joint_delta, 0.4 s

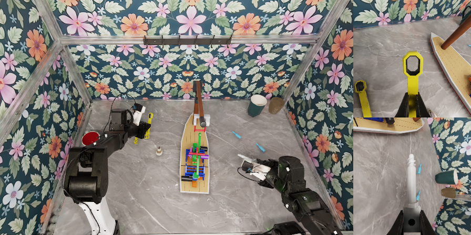R joints 9 37 26 -24 -4 -64, 257 -257 152, 79 17 -59, 61 -35 71, 21. L joints 0 106 64 4 34 5, 480 202 116, 63 -57 -53, -51 -82 27, 11. Camera -107 72 900, 63 -1 -78, -1 -100 0

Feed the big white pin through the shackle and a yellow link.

R564503508684537371489 L459490464777648452489
